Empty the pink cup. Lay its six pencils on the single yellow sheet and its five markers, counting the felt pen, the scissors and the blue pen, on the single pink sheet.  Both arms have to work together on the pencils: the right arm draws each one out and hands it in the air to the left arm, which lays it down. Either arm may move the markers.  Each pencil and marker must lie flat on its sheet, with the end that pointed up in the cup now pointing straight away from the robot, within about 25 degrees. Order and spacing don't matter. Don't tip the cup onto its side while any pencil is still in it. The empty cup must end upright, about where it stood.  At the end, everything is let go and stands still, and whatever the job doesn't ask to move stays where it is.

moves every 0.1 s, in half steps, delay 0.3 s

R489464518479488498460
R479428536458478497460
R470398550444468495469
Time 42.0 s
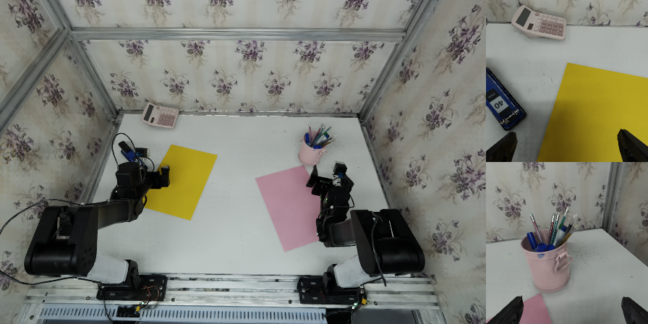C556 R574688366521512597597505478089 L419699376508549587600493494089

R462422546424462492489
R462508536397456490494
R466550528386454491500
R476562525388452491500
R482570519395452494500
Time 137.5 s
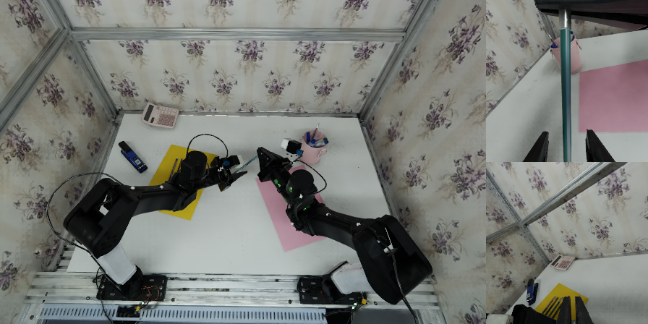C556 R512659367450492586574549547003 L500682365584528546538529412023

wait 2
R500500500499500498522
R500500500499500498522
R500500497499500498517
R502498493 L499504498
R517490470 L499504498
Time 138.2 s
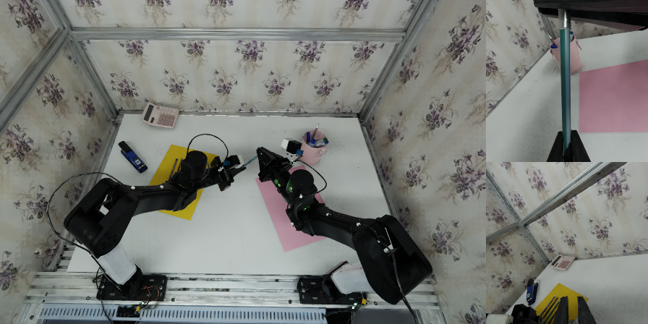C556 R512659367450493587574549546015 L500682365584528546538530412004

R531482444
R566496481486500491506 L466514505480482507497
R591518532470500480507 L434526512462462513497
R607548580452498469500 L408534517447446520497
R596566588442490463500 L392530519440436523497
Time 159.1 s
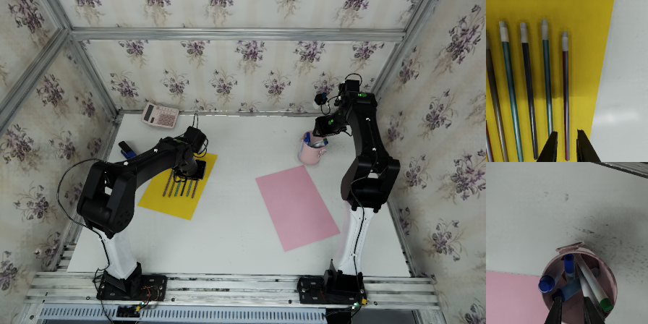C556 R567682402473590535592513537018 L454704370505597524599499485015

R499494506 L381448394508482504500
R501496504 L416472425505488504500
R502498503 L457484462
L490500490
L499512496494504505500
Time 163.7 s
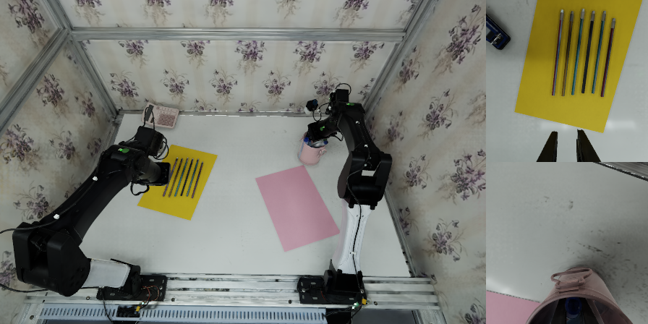C556 R563694408470587538590513542010 L432683354502594535600499498015

R503442498502498499500
R502442499502498499500
R496432508509498498500
R492424516517500500500
R486406518526500495500
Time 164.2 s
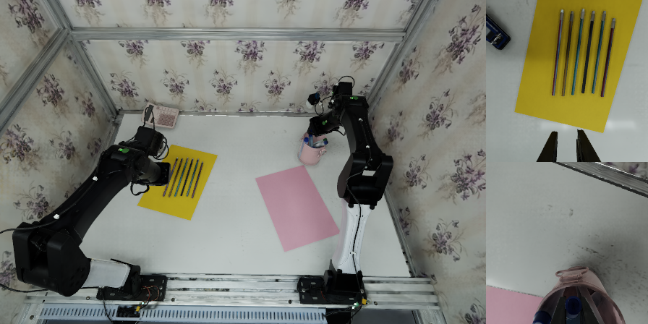C556 R564686409470587540590512542011 L432683354502594535600499498015

R477390520532502493500
R476364511538504491500
R478334501546508491500
R488310487550510490500
R496306478550512490500
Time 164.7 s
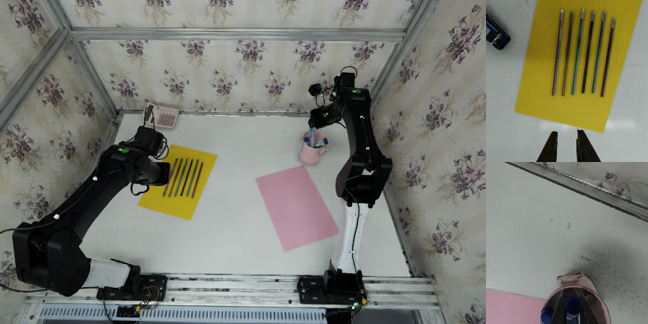C556 R562677412471584546590507543011 L432683354502594535600499498015

R499336468540512490500
R497370462528514491500
R499444438496518488500
R501498412470524487500
R505548386449524486500
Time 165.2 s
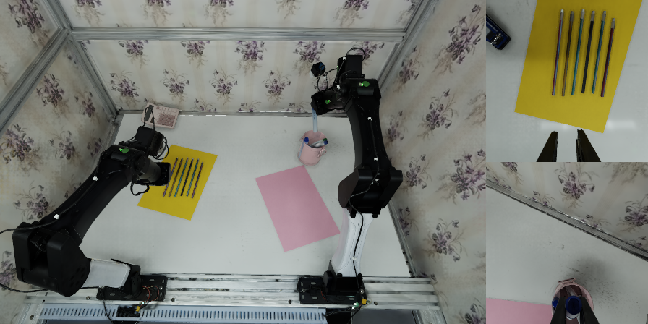C556 R559651409479573565591491540011 L432683354502594535600499498015

R510572373441522484500
R514588365436520485500
R514592362436518485500
R514588365439516486500
R512584369440514487500
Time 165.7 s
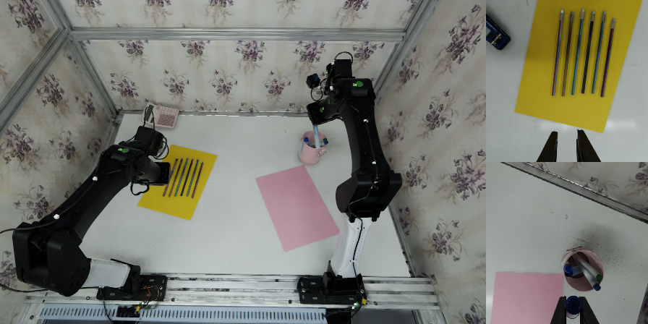C556 R558659394491589546594492533011 L432683354502594535600499498015

R510580373443514488500
R508582374443514488500
R508582374442512486500
R506582375442512486500
R506582395450510487500
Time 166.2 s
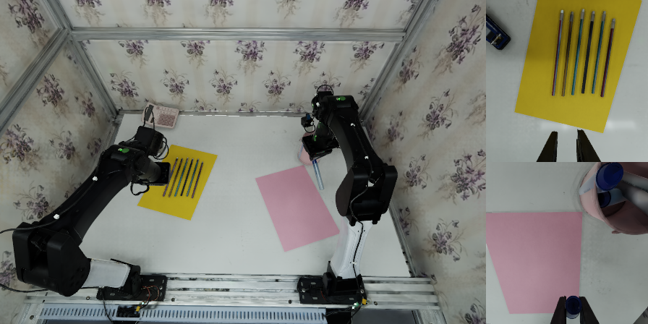C556 R560683371500600502596499528011 L432683354502594535600499498015

R505588414457508490500
R505590446471506492500
R502590473485504494500
R501564492509502498500
R500542500526502501500
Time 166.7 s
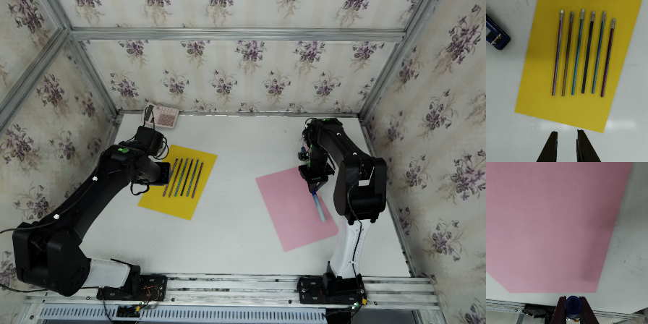C556 R560702351505595468597502523011 L432683354502594535600499498015

R501514504524500502500
R499490518524500502500
R498482527520500500500
R500486520514502499500
R499486516513502500500
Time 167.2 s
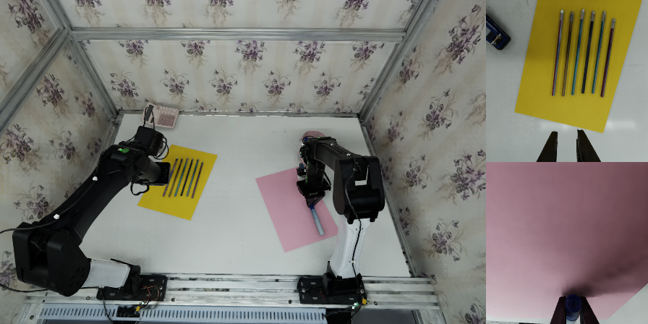C556 R561716345506594466598502522011 L432683354502594535600499498015

R500486513510500500500
R500486510510500500500
R500490507507500500500
R500494500
R501498494
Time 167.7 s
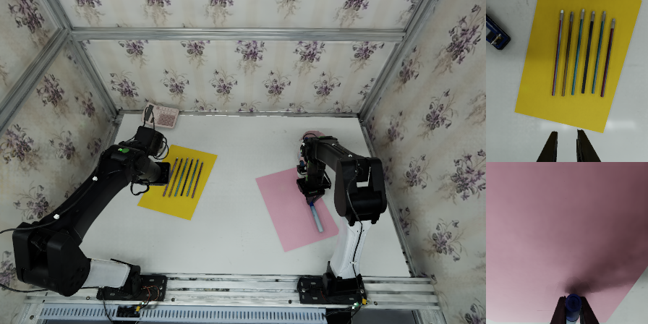C556 R561715348505596472598501522011 L432683354502594535600499498015

R501500492
R501500492
R501500492
R500500493
R501500494
R501500494
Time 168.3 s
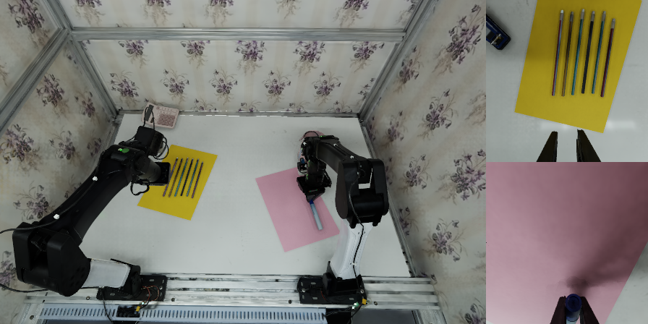C556 R561714349505597476598500521011 L432683354502594535600499498015

R501500494
R499500496
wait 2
R500498497497500500514
R500498497497500500512
R500496497497500500507
R500496500
R500478503
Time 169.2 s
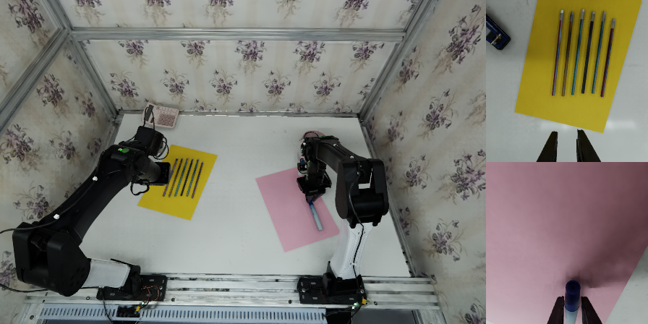C556 R561714349505597475598500521019 L432683354502594535600499498015

R500460503
R499432506
R499410508
R504380532518500504500
R510360550529498508500
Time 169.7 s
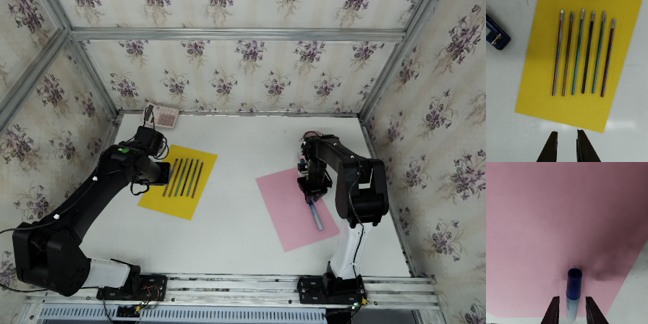C556 R561712348505596473598501521023 L432683354502594535600499498015

R515352566538496511500
R520350573541496512500
R521380582545494514517
R519408588549492516517
R518450601556490518510
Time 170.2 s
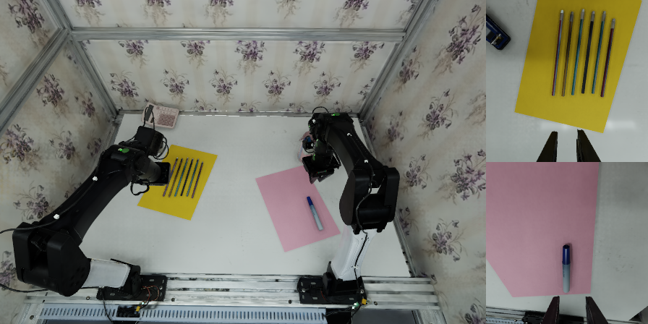C556 R562688358503599490598499522023 L432683354502594535600499498015

R517470620566488521500
R518484647578488521500
R518490661587488522500
R510484633572488516500
R503472600554490509500
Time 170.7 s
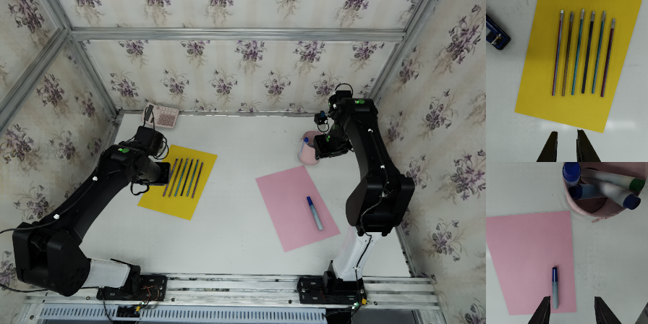C556 R566676372495598518597501523039 L432683354502594535600499498015

R496458571541492504500
R494462549530492503500
R496468535522494503500
R497472530520494503500
R498474524517496502500
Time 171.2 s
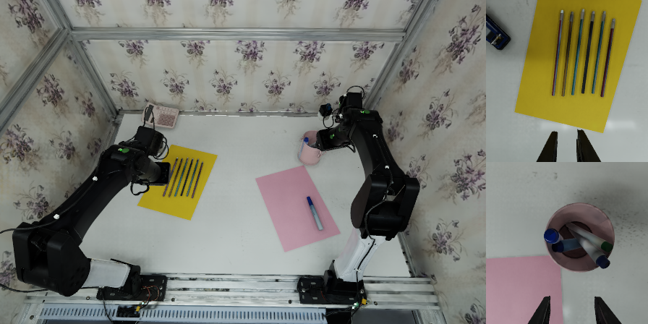C556 R569679386488590542597502525039 L432683354502594535600499498015

R502480519513498500500
R501490512507500500500
R502498506
hold
hold
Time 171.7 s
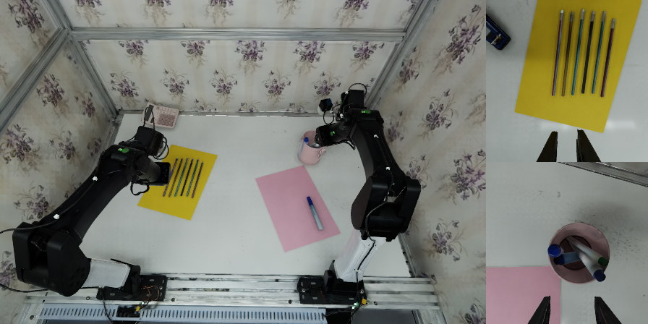C556 R568675390485586549596501528039 L432683354502594535600499498015

R502504499
R500504497
hold
R502502499
R503504498
R502502499
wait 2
R500506500503526508476
R498508501505552514476
R498508504510574520487
R495496514517584522500
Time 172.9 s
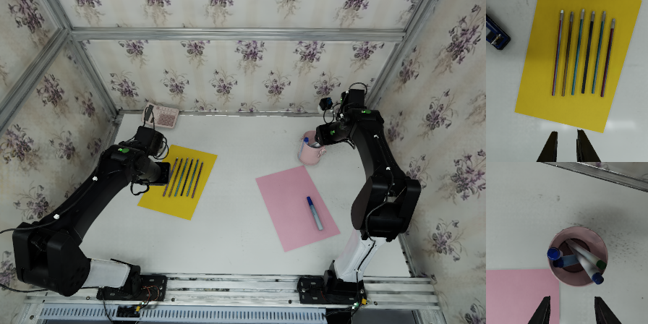C556 R568675391486585550596500527034 L432683354502594535600499498015

R498488521521592522500
R505488524522596523500
R508490521522598523500
R510494517522598523500
R512494513521594522500
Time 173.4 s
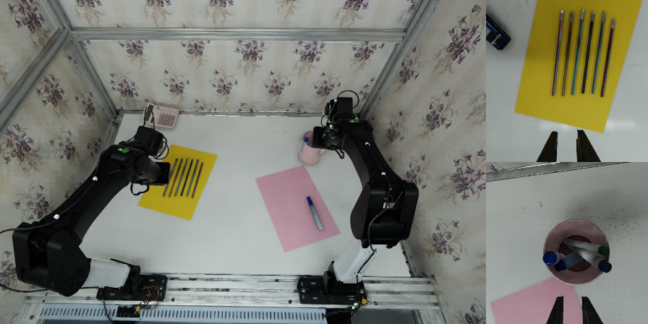C556 R566678390499584555598511486016 L432683354502594535600499498015

R511496512520590520500
R511504512517592520500
R511508512516594521500
R510516513515604524500
R509524506514614525500
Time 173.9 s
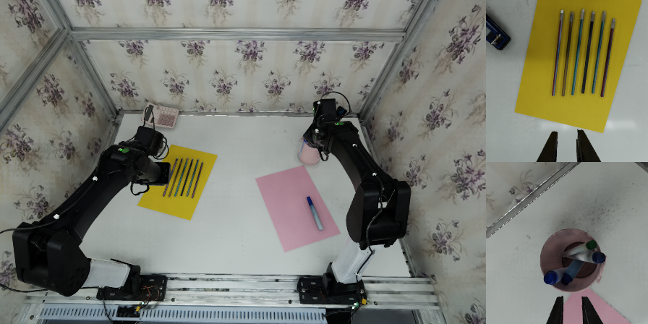C556 R565678391517580558579524444016 L432683354502594535600499498015

R510526500511614524500
R510528493510610523500
R515524484504578512500
R518522477500550503500
R516518475495528496500
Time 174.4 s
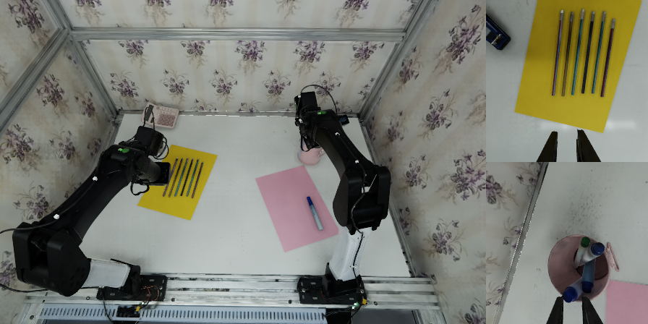C556 R563678396537579549524543413016 L432683354502594535600499498015

R514514485495516494500
R510512490494508492500
R508512494496506491500
R506512498494502492500
R503510500495500494500
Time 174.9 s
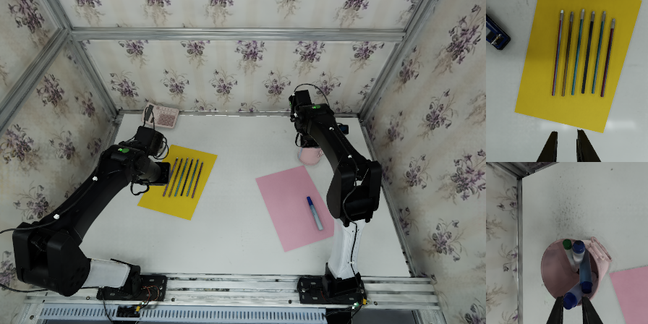C556 R564680394544581540497545411016 L432683354502594535600499498015

R502506499
hold
hold
hold
hold
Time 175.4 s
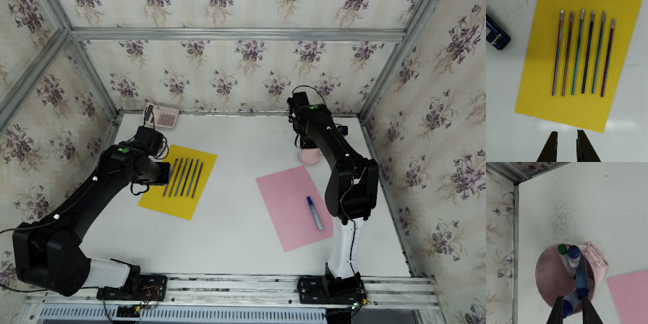C556 R565681393547580537497543410016 L432683354502594535600499498015

R508512504503500500500
R519528508
R524534512
R525530516
R528526524507500502500
R528532524
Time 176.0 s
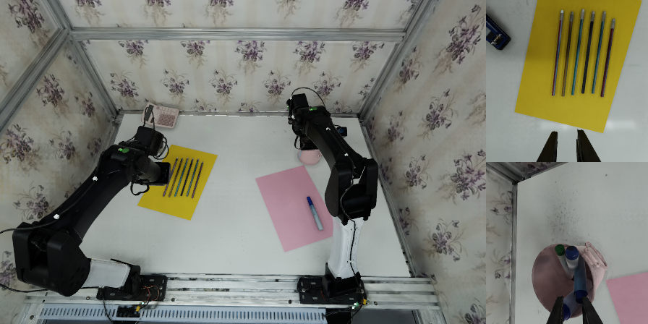C556 R565683393548580537498543410016 L432683354502594535600499498015

R525538524
R521538522
R516538521
R512536516
R510532513
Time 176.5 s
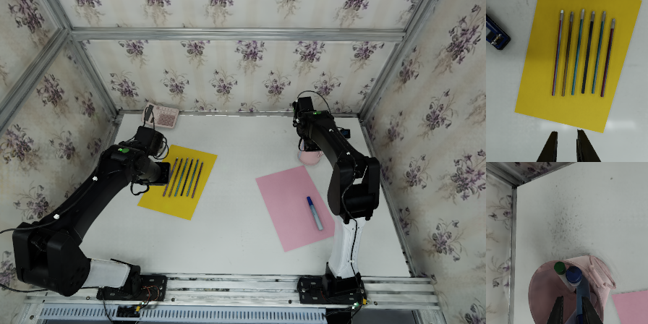C556 R570688396549579538497545411016 L432683354502594535600499498015

R507528510
R505524506
R502522506
R502522503
R502522503
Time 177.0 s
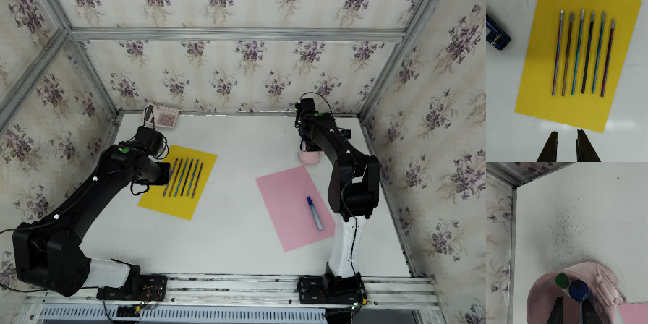C556 R572690398549578539498546411016 L432683354502594535600499498015

R503520500
R501514502
R498504501
hold
hold
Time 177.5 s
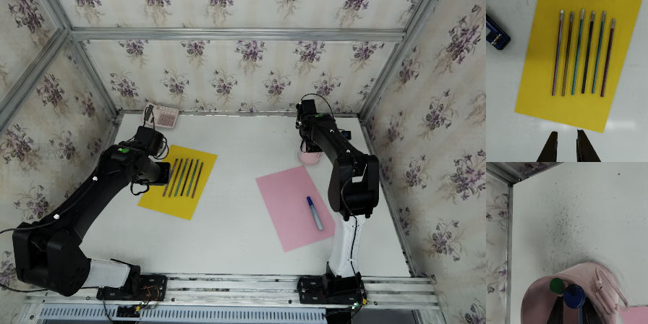C556 R573693399548579539497545411016 L432683354502594535600499498015

hold
hold
R500500500500500500484
R500500500500500500484
R500498500500500500491
R500498500500500500491
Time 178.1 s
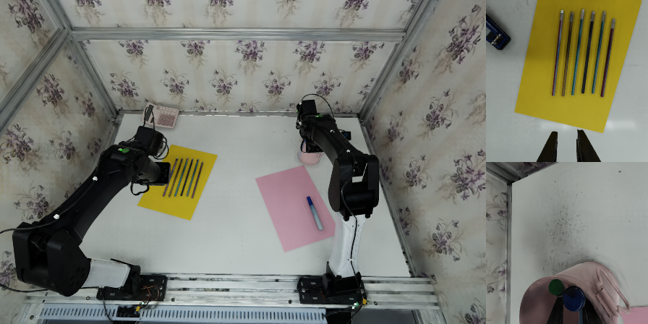C556 R573693399547579539497545411016 L432683354502594535600499498015

R500500500500500500491
hold
R502484499500500500507
R505468496
R504454495
R506442495
R514426489
R523416480
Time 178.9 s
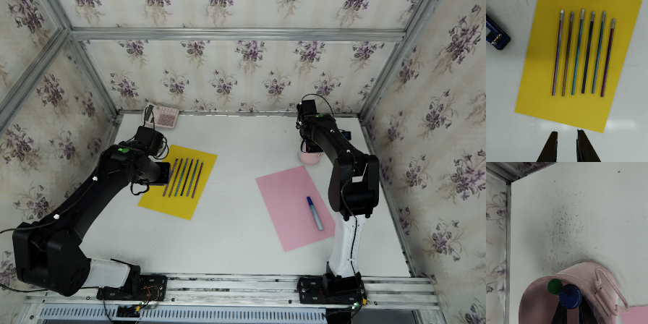C556 R572693398547580538497544410010 L432683354502594535600499498015

R536398468
R548376457504498499500
R554362469498480501500
R560360483491464502500
R546380501487446502500
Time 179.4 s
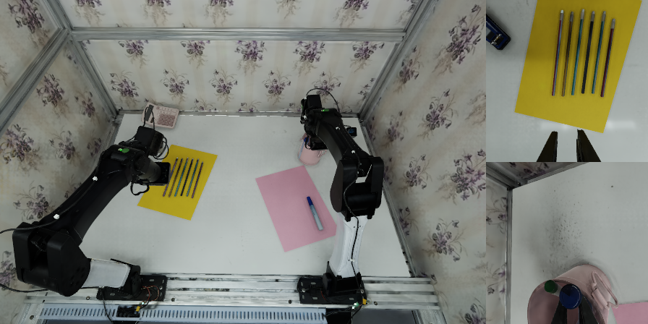C556 R576686396547581535497541409010 L432683354502594535600499498015

R526406505484436499500
R498438504478422497500
R481464504474414495500
R467480492471410492500
R463484478473408490500
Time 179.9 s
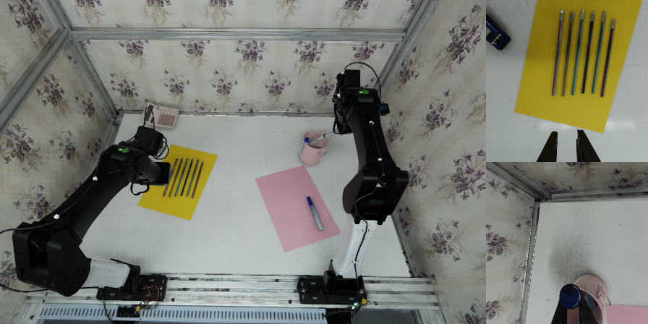C556 R588662396538582543516541410010 L432683354502594535600499498015

R460490463474412489500
R459488458476416488500
R445510434467414492500
R433530408458412494500
R427554382449414498500
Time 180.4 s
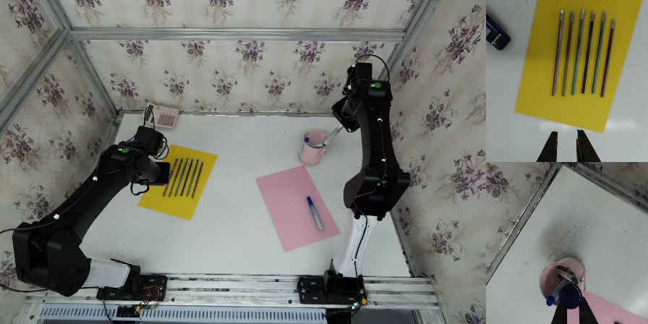C556 R584661395518589543561524425010 L432683354502594535600499498015

R417560370446418501500
R414558369445422504500
R417556370448424504500
R423560370446428505500
R427560370445430504500
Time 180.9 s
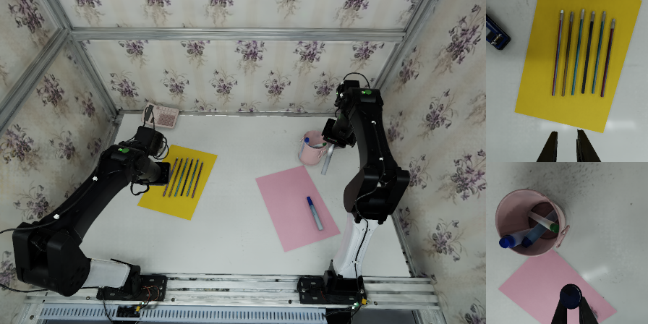C556 R573675377505599515591502459010 L432683354502594535600499498015

R432562379446434505500
R435564384448438504500
R456568415458454504500
R472572443464470502500
R489576476476486501500
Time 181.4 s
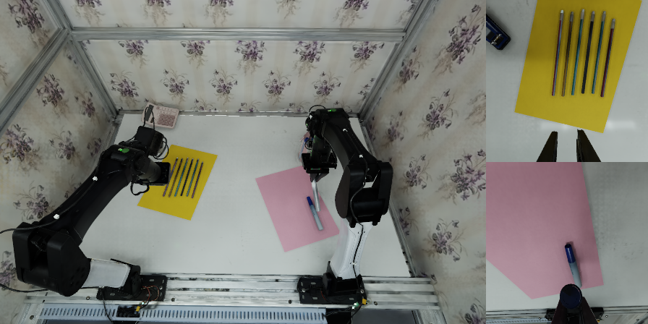C556 R559692355505597478600496504010 L432683354502594535600499498015

R494580489483494500500
R496564495509498506500
R497552500534500509500
R498526504536500511500
R492494523533500510507
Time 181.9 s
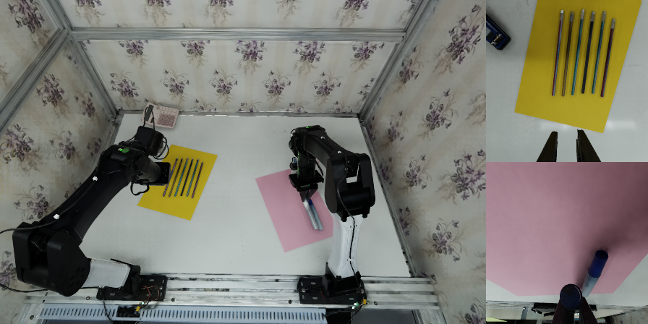C556 R554709346510591460598499521010 L432683354502594535600499498015

R490492527520500507500
R492494516511500504500
R492492513508502504507
R493492510508502504500
R494492509508502504500
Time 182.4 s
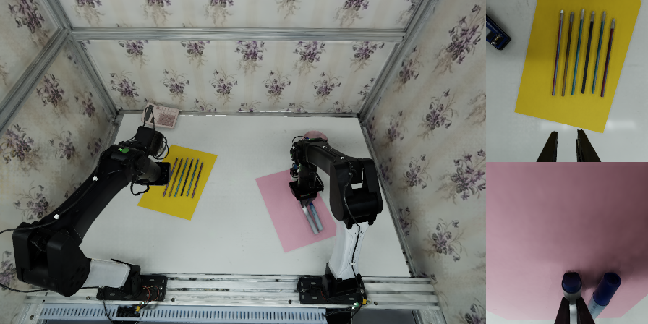C556 R554714344508595470598499522005 L432683354502594535600499498015

R494492509508502504507
R495494504
R498496497
R502496489494500499507
R503496488494500499500
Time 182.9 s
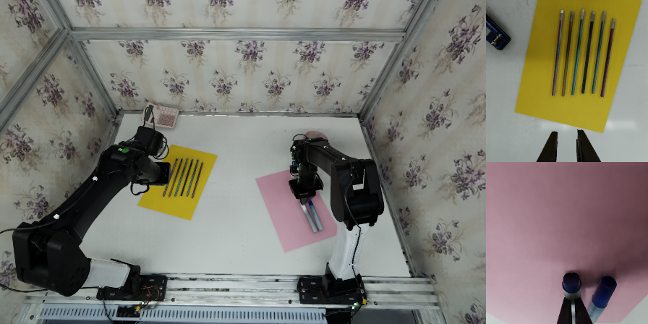C556 R554714347506597476598499522002 L432683354502594535600499498015

R503496488494500499500
R503496488494500499507
R502496489
R501496492
R502498496
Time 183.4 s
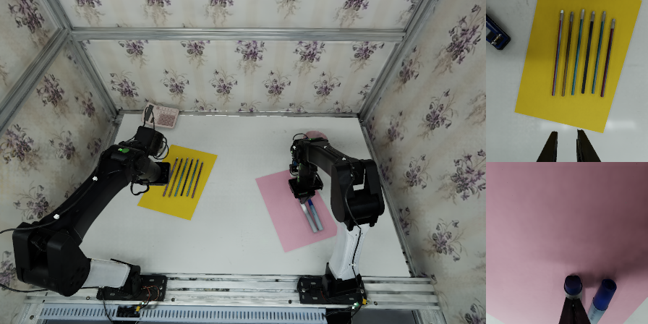C556 R553714347505597477598500522000 L432683354502594535600499498015

hold
hold
hold
hold
R501498502500500500524
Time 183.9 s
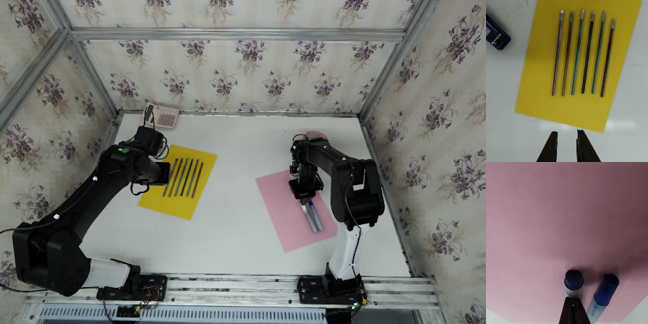C556 R553714346506596474598500522000 L432683354502594535600499498015

R501498502500500500524
R501496502502500499514
R500496503
R500478503
R500460503
R500432503
R498412507
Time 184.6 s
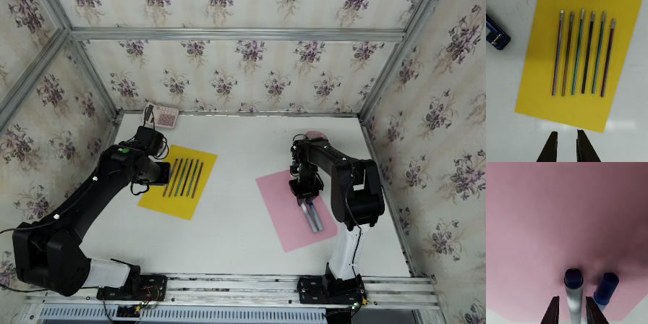C556 R554713346506596474598500522023 L432683354502594535600499498015

R503418520510524497495
R510434530518548494495
R513450538524568492500
R515456546530580493500
R512454556532584493500
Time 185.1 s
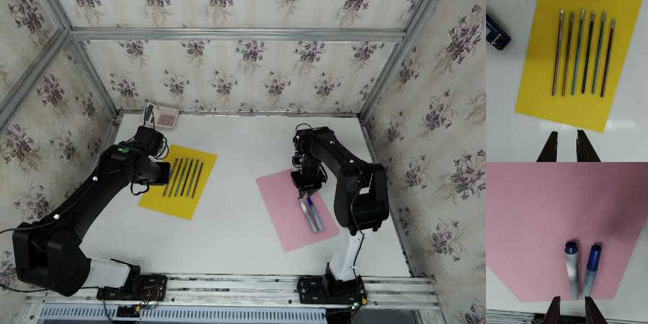C556 R553702348505597477598500520021 L432683354502594535600499498015

R510452567538586494500
R511452574541588492500
R512452576543590490500
R515452576543590490500
R517450580544590489500
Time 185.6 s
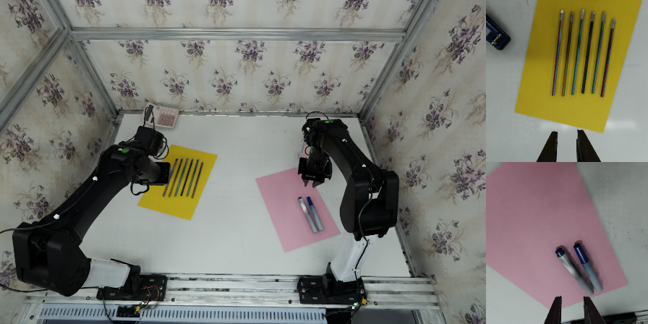C556 R556693354502600491596496472019 L432683354502594535600499498015

R520448580546590488500
R521446582548590487500
R523448580546586488500
R520452580544582489500
R519464578540576490500
